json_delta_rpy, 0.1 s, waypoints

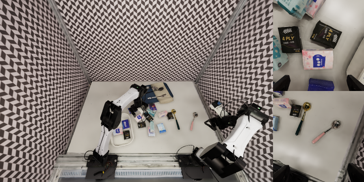R 183 -395 233, 44 20 -88, 38 -92 -2, 89. L 309 51 95, -21 -11 -97, -56 83 2, 87. Camera -113 69 885, 63 0 -77, 0 -100 -1

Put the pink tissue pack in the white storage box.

{"right": {"position": {"x": -0.2, "y": 0.1, "z": -0.2}, "rotation": {"roll": 0.2, "pitch": 0.3, "yaw": 0.2}}, "left": {"position": {"x": -0.9, "y": -2.5, "z": -27.2}, "rotation": {"roll": -0.4, "pitch": -0.4, "yaw": -0.1}}}
